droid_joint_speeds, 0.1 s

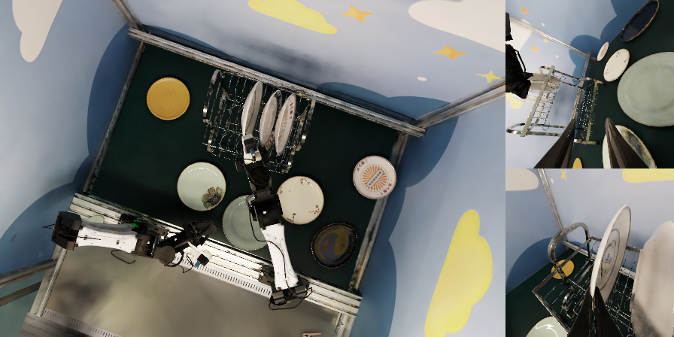R joints 36 100 103 -19 -4 2, 441 11 390, 75 59 -29, 60 -79 -6, 5. L joints -85 48 18 17 -40 56, 132 30 210, 70 -69 -18, -41 -19 -89, 42. Camera 292 -72 1457, 7 3 -100, 34 -94 0

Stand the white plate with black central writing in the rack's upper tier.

[0.00, 0.00, 0.00, 0.06, -0.02, -0.02, 0.73, -0.04, 0.01, -0.02, 0.07, -0.04, 0.00, 0.55]
